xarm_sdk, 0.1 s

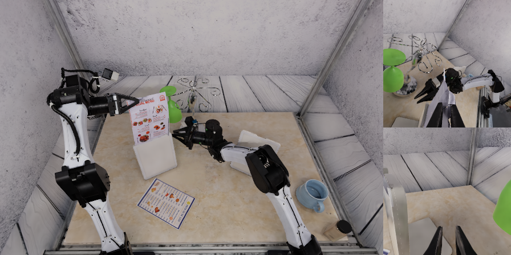R 481 140 159, 26 96 -6, 96 -27 -1, 18. L 423 265 408, 37 -91 -17, -76 -41 51, 8. Camera -131 73 903, 66 -1 -75, -1 -100 0
right.set_servo_cartesian([480.8, 139.5, 159.0, -169.4, -86.5, 64.1])
right.set_gripper_position(165)
left.set_servo_cartesian([423.0, 264.8, 408.1, 108.6, -57.2, 6.4])
left.set_gripper_position(79)

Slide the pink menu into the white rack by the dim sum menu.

right.set_servo_cartesian([480.8, 139.5, 158.8, -169.2, -86.5, 63.9])
right.set_gripper_position(153)
left.set_servo_cartesian([416.6, 262.8, 414.7, 109.3, -59.3, 5.3])
left.set_gripper_position(0)
